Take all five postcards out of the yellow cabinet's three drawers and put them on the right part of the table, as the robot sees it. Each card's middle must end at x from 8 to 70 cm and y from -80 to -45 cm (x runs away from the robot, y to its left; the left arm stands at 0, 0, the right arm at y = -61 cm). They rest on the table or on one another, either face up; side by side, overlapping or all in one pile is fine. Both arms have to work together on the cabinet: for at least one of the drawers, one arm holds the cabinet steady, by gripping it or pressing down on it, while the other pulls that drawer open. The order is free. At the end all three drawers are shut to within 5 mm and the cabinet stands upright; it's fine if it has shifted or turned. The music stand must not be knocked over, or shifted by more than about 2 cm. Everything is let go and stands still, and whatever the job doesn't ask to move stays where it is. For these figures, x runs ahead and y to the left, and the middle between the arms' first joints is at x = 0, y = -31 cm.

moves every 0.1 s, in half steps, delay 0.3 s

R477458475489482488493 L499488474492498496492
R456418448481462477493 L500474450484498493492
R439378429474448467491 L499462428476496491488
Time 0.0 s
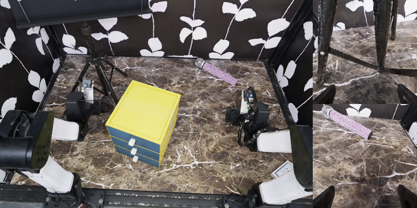C554 R590679373514549586599489490095 L432673386500540591599514494095

R426368423470438463494 L498464418469494489492
R418402410454434458490 L498488412459494488488
R417436394442434455493 L498496412455494488491
R408456382438432453490 L502486414455494488487
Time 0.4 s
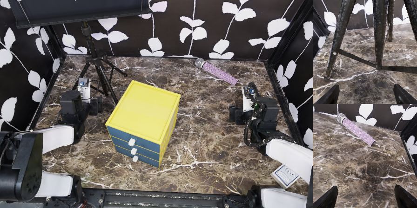C554 R586666368509549587598480501086 L432667381500542591599513494084

R406456378442432451493 L504478414457494486491
R408464384460426452493 L508470414457496486488
R421474394476424455500 L510466413455496488492
R427488405488424457495 L514462417453498488488
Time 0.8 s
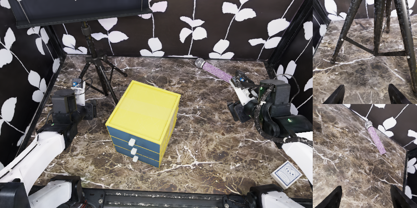C554 R569642357489563577583463541072 L431660368500555583600507496066

R420482412496420460500 L518456419453498488491
R408470420504416464500 L520452421455498490487
R405468428510418465500 L522452423455498490492
R401476435510418465494 L524452425453496490488
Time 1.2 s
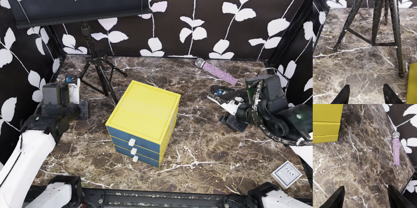C554 R553637342475575562550455574065 L432651358501568573600501498051

R403484437510420465494 L522452425453494490492
R403480438510420467494 L531452426453494490486
R403478438513420469500 L535454428452494492490
R403478440513420469495 L549464438453492490488
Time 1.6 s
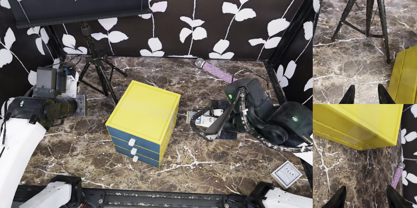C554 R534633330460578548503448586060 L436640351505579561600496497035

R403482438513418469500 L557472445455490490493
R407492438512422467495 L566486459461488490491
R411500436514426465500 L569494471465484490494
R407516430524448455491 L569500483470484491494
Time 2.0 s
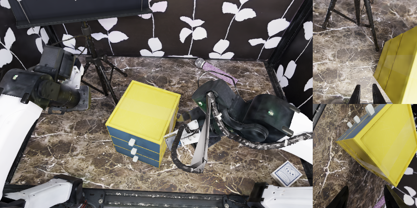C554 R519631321455582535465447577054 L443631345509588547600491497020

R403528429537470444493 L572502493474482491500
R409550446547486440490 L574502499476484491500
R425564476553500437493 L576500500477484489500
R455568516540510450495 L570502495480486491494
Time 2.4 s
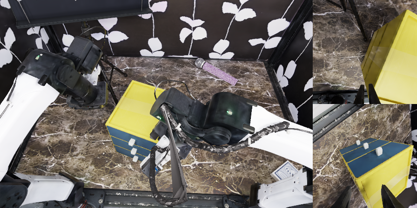C554 R498631309459588524427452549045 L458630343514594530599485501008

R472558541526512463500 L563504487482488495494
R487550555515510473500 L555506477484490501500
R485544559507508478500 L549506474484492505500
R492528542505504484500 L527504479488492505500
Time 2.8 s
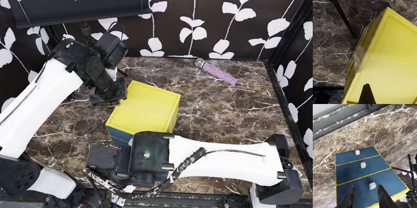C554 R480643300481590539412467534036 L471631345516596522598482506000

R501518526503500486500 L507502484490492504500
R512504509504498490500 L491498488494492504500
R512496505504498492500 L490496490496494504500
R510496504504498494500 L490496492496496504500
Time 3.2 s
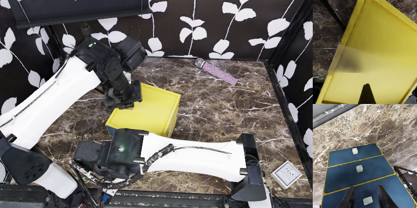C554 R476651308490590542411473537035 L480633342517597517598482508000

R512496503504498494500 L490496494
R510496504502500494500 L492496494
R508496502 L494498496
R504498502 L496502498
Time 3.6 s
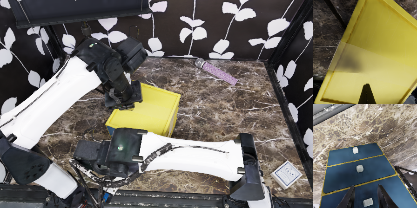C554 R477651308491590543411474537035 L480632341516597516598482510000

R502504500
R500506500
R498506500
R498506500
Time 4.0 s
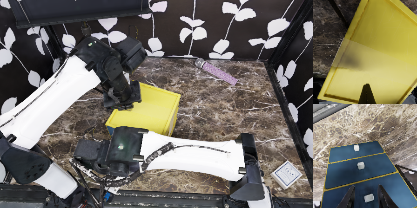C554 R478650309493590543410475536035 L479632340515598515598483511000

R498504500
hold
hold
hold
R499500516 L502500502500500498504
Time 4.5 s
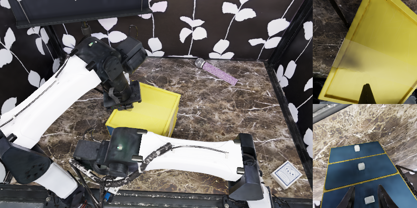C554 R478650309493590543410476536035 L479632340514598515598484511000

R500502532500498500500
R502502538
R502500538
R501500526
R503500518
R500502510
R502502506
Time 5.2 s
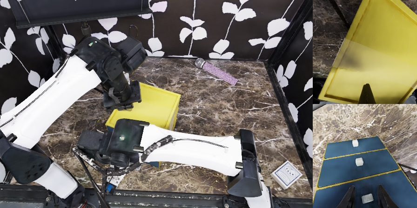C554 R478650314494590544410476537035 L479632340514598515598484511000

R502500502498498502494
R502500500498498502494
R502498498498500502488
R502500498498500502488
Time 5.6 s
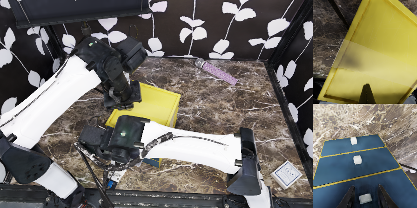C554 R478651316494590544409477536034 L479632341515598515598484511000

R512498495498494502488 L512502501
R522496491498488504489 L524504503
R539494488498480502490 L536506506
R551492486498474502494 L544504508
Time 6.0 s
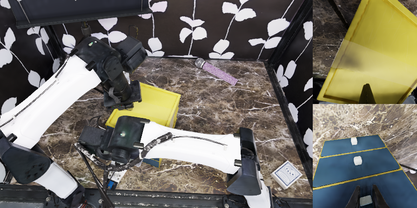C554 R478651316494590544409477535019 L479632341515598515598483511000

R557492485498470500494 L546502506
R559492487498468498494 L542502508502500498500
R560492491498468498504 L540502508
R562492493500468498500 L540502508
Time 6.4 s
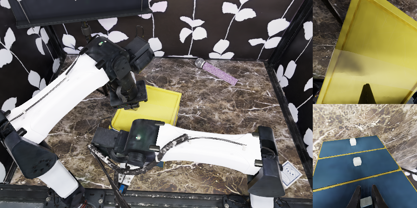C554 R484651314487589543407475525018 L484634342515598514598484511000

R558492495500468498500 L542502506
R552492498500472498500 L542504506500500500500
R534490500500480498500 L528502505
R520492501502488498500 L514500503
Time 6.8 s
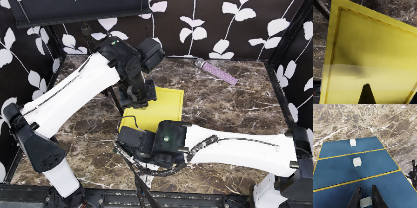C554 R493651312481590539404475511018 L491635343516598513598483511000

R510492500502494498500 L504498498
R508492500 L504496496
R508492500 L504496496
R508492500 L502496496
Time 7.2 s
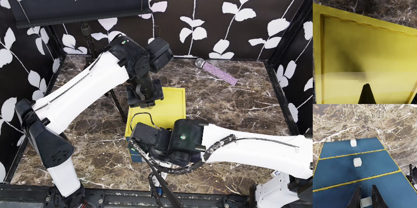C554 R498651312478590537403475503018 L495636345516598513598483511000

R508492500 L502498498
R506492500 L498500498
R504492500
R504492500 L496502498
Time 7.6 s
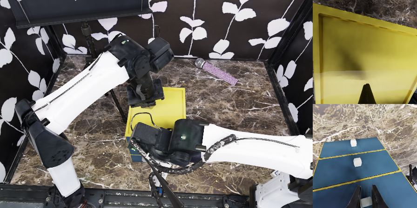C554 R498651312478590537403475503018 L495635344516598513598482511000

R502492500
R500492502
R498492502
R498492502
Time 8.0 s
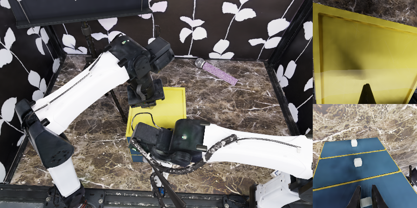C554 R499651312479591536403477501018 L495635344516598513598482511000

R498492502
R498492502
R496494502 L510506506
R496494502 L520510509
R496494502 L520514509
R496494504 L514514507
R496494502 L506512504
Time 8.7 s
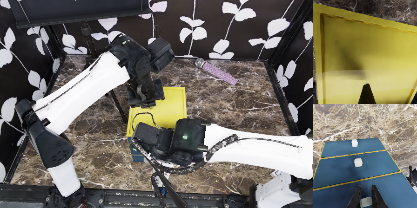C554 R499651312479591536403478500018 L495635344516598513598483511000

R496494502 L502516502500498500500
R496494502 L500522500498498502500
R496494504 L498526498494498506500
R496494504 L496532496492500508500
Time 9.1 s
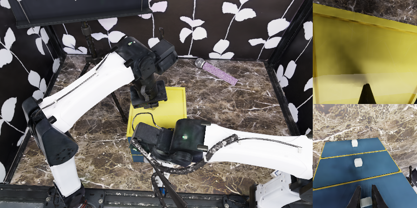C554 R499651312479591536403478500018 L497637345514598512598484511000

R496494502 L494538494490500510500
R497494488500508504500 L490544490489500515500
R497494476500514506500 L485550487485500517500
R498494456500514506500 L483556485483500519500
R495494444500514508500 L481560483481500521500
R495494430501512512500 L477566481479500525500
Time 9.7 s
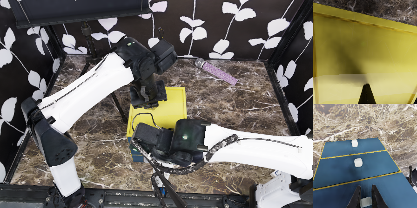C554 R499651311479591536403478501018 L497637345515598513598484511000

R494494420501512514500 L473572477475500527500
R492494412501512516500 L471578473473500531500
R492494410501512518500 L467584472470500533500
R490494410503512520500 L464588468468500536500
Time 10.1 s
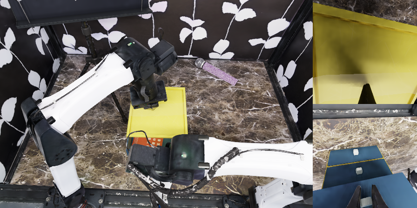C554 R499651301480591537402478501018 L497637344515598513598484511000

R488494412503514520500 L460592466466500540500
R486494419503514520500 L456598462464502542500
R483494427503516520500 L450604460460502546500
R477494439503516520500 L446606456458502548500
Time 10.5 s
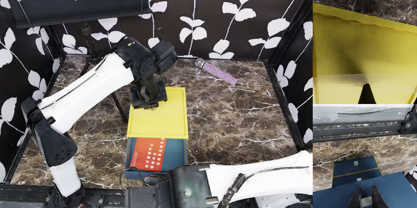C554 R499651284477590536403475500018 L497637344515598513598484512000

R473492447503516520500 L442608453456502550500
R475492469503516518500 L442608453456502550500
R475494487503516516500 L442608453458502550500
R476494499503514514527 L444608453458502550500
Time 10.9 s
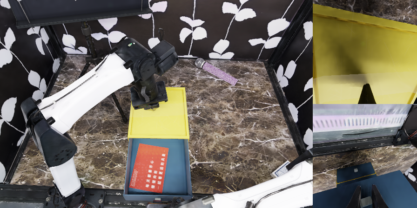C554 R499651271473589537404472500018 L497637344515598512598483512000

R476492499501512514527 L444608453458502550500
R482496493500508508518 L442608453456502550500
R497510488 L442608455456502550500
R517466483494498496506 L442608453458502550500
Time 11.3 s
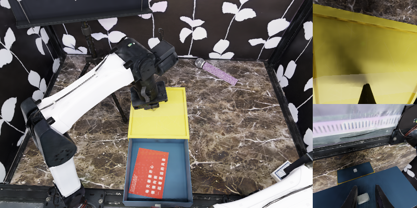C554 R498649269470587539406466504036 L497637344515598512598483512000

R535424478488494495505 L444608453456502550500
R533412512469482487507 L444608453456502550500
R534426548453468478505 L442608453456502550500
R526480585446458468507 L444608453456502550500
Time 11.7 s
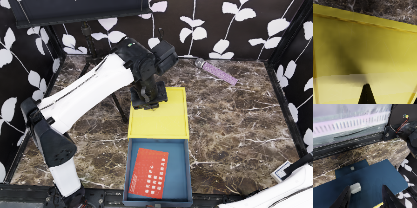C554 R496643268465585540409460507049 L497637344515598512598483512000

R514524591444448465505 L444608453456502550500
R503560572446438466507 L444608453456502550500
R493572558447434472505 L444608453456502550500
R487566515457444480500 L444608453456502550500
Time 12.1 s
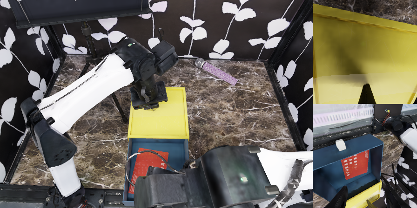C554 R498625282461589523410458513058 L497637344515598512598483512000

R489552480465454488500 L444608453456502550500
R492536454474464491500 L444608453456502550500
R496530458478474491500 L444608453458502550500
R498530466480482491500 L444608453456502550500
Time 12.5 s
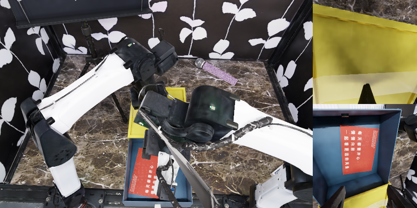C554 R499629299468595503405468505064 L497637344515598512598483512000

R499530470482486491500 L444608453456502550500
R497530474484490491500 L442608453456502550500
R499526480488494491500 L444608453456502550500
R501520486490496492500 L444608453456502550500
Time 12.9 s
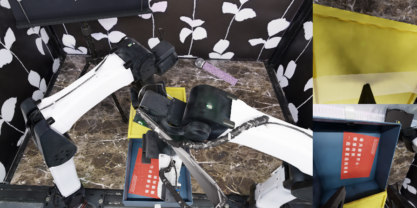C554 R498630297468595497405468498064 L497637344515598512598483512000

R504512492494498496500 L444608453456502550500
R504504498 L444608453458502550500
L444608453456502550500
R500498504 L442608453456502550500
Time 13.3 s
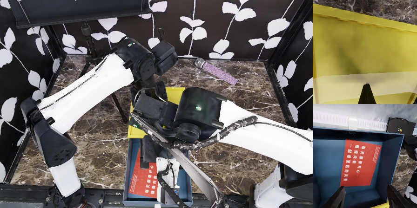C554 R498633294472595489404471496064 L497637344515598512598483512000

R500498504 L442608453458502550500
L444608453456502550500
L444608453456502550500
L442608453456502550500
R511534479499496484500 L442610453456502550500
R520570459496490468500 L442612451456502552500
R518590465497490470500 L442614451454502552500
R511594483499496478500 L440616451455502554500
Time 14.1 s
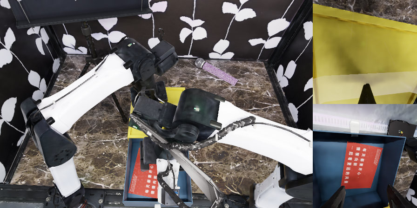C554 R498634293473595487404472495064 L497637344515598512598483512000

R502576504503502488500 L440618451455502554500
R490554510 L440620449453502554500
R484530511506502504500 L438620449453502556500
R486522511504504504500 L438622449453502556500
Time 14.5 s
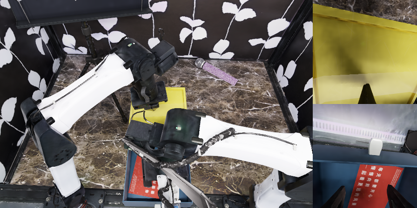C554 R502646287487598482402485490064 L497637344515598512598483512000

R490514510504504504500 L437624447451502556500
R492512508 L435626447451502558500
R496512506 L435628447451502558500
R496510506 L435630445449502558500
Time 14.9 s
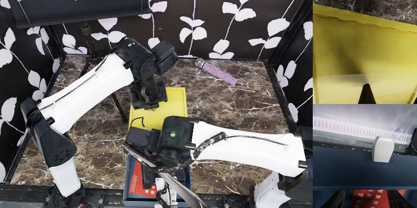C554 R501653287488598483401486490064 L497637344515598512598483512000

R498510506 L433630447449502558500
R500510506 L433630445449502558500
R500510506 L435630445449502558500
R500510506 L435630445449502558500
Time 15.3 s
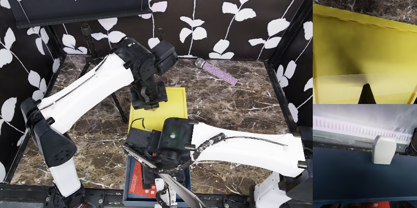C554 R501654287487598483402485490064 L497637344515598512598483512000

R500510506 L435630445449502558500
R500510506 L435630445449502558500
R500510506 L435630445449502558500
R500510506 L435630445449502558500
R486508507 L435630445449502558500
R474506505 L435630445449502558500
R464504510 L435630445449502558500
R459504516 L435630445449502558500
R461502518 L435630445449502558500
R465502518 L435630445449502558500
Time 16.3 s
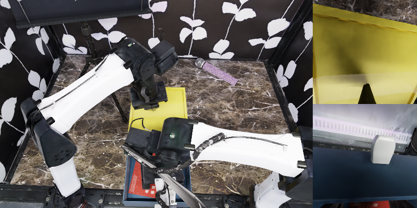C554 R501654287487598483402486490064 L497637344515598512598483512000

R467500516 L435630445449502558500
R461496512 L435630445449502558500
R461496512506500506500 L435630445449502558500
R463496512506502510500 L435630445449502558500
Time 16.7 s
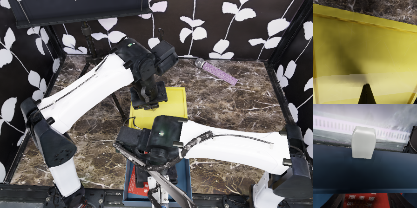C554 R497654288490598482401488491064 L497637344515598512598483512000

R463494512505502512500 L435630445449502558500
R462494510505502514500 L435630445449502558500
R462494510505502514500 L435630445449502558500
R462494510505502514500 L435630445449502558500
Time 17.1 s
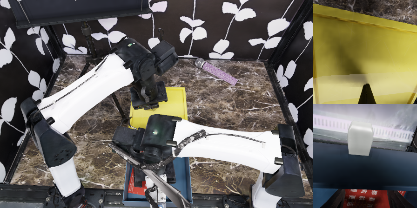C554 R497655289494598483401492491064 L497637344515598512598483512000

R464494508503502514500 L435630445449502558500
R466494506501502512500 L435630445449502558500
R468494502501500512500 L435630445449502558500
R470494499499500512500 L435630445449502558500
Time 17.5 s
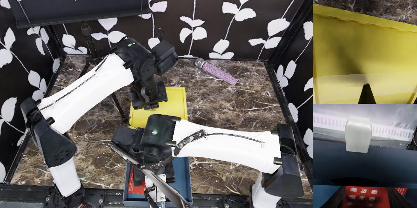C554 R496655290494599484401492491064 L497637344515598512598483512000

R472494495499500514500 L435630445449502558500
R472494493497500514500 L435630445449502558500
R472494493497500514500 L435630445449502558500
R476488495497498514500 L435630445449502558500
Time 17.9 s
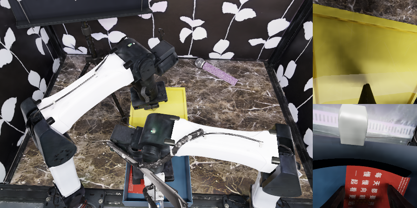C554 R496655291494599486401493492064 L497637344515598512598483512000

R480482495499496516500 L435630445449502558500
R482476495501492522500 L435630445449502558500
R484468495505490526500 L435630445449502558500
R484462495510488534494 L435630445449502558500
R486456493512486539494 L435630445449502558500
R487456489514484541490 L435630445449502558500
R487458489518482541493 L435630445449502558500
